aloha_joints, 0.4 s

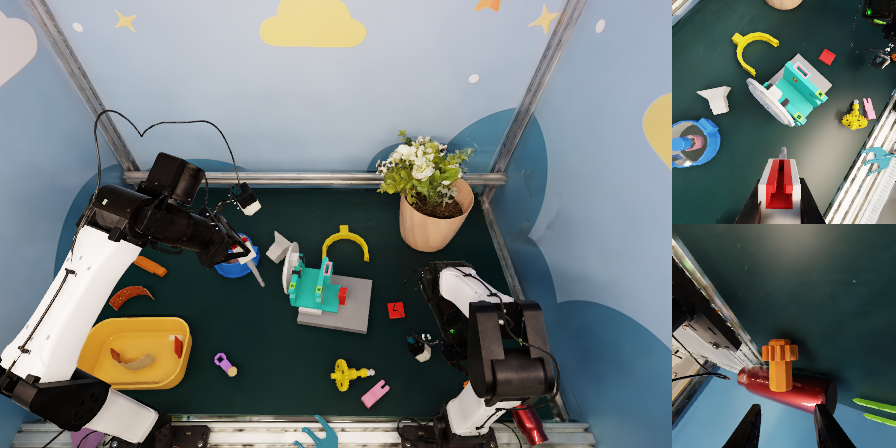R joints 3 93 52 -80 23 -72, 147 -367 74, -46 -42 -78, 89 -25 -39, 41. L joints -22 89 110 -81 22 25, 288 120 329, 29 -52 -81, -81 -57 7, 22. Camera -117 -63 898, 63 0 -77, 0 -100 0
[-0.388, 1.545, 1.918, -1.413, 0.387, 0.430, 0.23, 0.054, 1.632, 0.916, -1.400, 0.404, -1.252, 0.42]

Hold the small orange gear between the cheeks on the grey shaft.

[-0.308, 1.555, 1.886, -1.470, 0.537, 0.355, 0.00, 0.054, 1.631, 0.909, -1.419, 0.415, -1.256, 0.42]
